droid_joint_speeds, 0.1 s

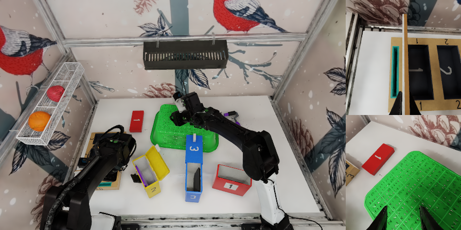R joints 35 124 106 -22 -8 6, 485 52 155, 54 53 -65, 58 -80 -18, 42. L joints -13 78 53 -71 -38 -107, 208 366 124, 4 64 -77, 100 1 6, 5. Camera -109 48 894, 63 2 -78, 0 -100 -3

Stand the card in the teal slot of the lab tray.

[0.00, 0.00, 0.00, 0.00, 0.00, 0.00, 0.53, 0.00, 0.00, 0.00, 0.01, 0.00, 0.02, 1.00]
